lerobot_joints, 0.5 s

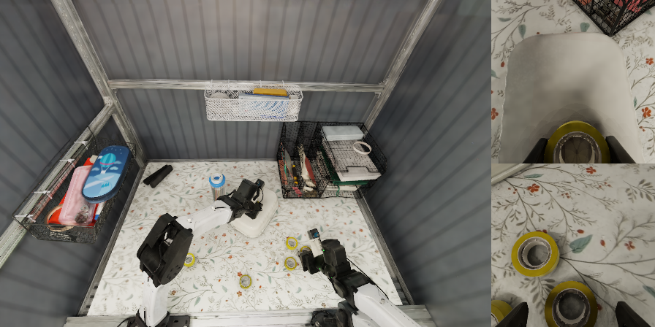R joints 15 49 8 -6 0 -1, 226 -235 38, 65 20 -73, 29 -96 1, 73. L joints -39 116 82 -17 -2 0, 409 -29 92, 50 -40 -77, -62 -78 0, 48. Camera -53 37 871, 67 -3 -74, -3 -100 2
{"right_j1.pos": 14.9, "right_j2.pos": 48.7, "right_j3.pos": 8.4, "right_j4.pos": -6.0, "right_j5.pos": -0.2, "right_j6.pos": -1.2, "right_grip.pos": 82, "left_j1.pos": -39.1, "left_j2.pos": 116.1, "left_j3.pos": 82.3, "left_j4.pos": -16.8, "left_j5.pos": -1.6, "left_j6.pos": -0.1, "left_grip.pos": 53}

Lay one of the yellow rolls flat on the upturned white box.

{"right_j1.pos": 14.8, "right_j2.pos": 58.9, "right_j3.pos": 6.2, "right_j4.pos": 4.0, "right_j5.pos": -0.6, "right_j6.pos": -1.7, "right_grip.pos": 80, "left_j1.pos": -39.2, "left_j2.pos": 117.4, "left_j3.pos": 81.1, "left_j4.pos": -13.6, "left_j5.pos": -1.6, "left_j6.pos": 0.0, "left_grip.pos": 11}
